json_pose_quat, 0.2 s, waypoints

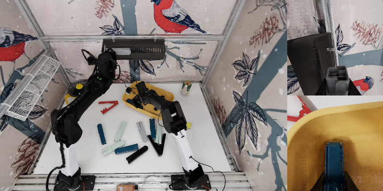R 506 19 36, 33 52 -78, 83 -56 -3, 26. L 580 130 418, 99 12 6, -5 -11 99, 28. Camera -128 -54 869, 65 -1 -76, -1 -100 0
{"right": {"position": [0.506, 0.019, 0.036], "rotation": [0.164, -0.838, -0.437, -0.284], "gripper": 0.026}, "left": {"position": [0.580, 0.130, 0.418], "rotation": [0.455, 0.479, 0.489, 0.570], "gripper": 0.028}}

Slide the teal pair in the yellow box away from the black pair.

{"right": {"position": [0.502, 0.019, 0.107], "rotation": [0.159, -0.843, -0.422, -0.295], "gripper": 0.000}, "left": {"position": [0.573, 0.133, 0.435], "rotation": [0.468, 0.468, 0.482, 0.574], "gripper": 0.006}}
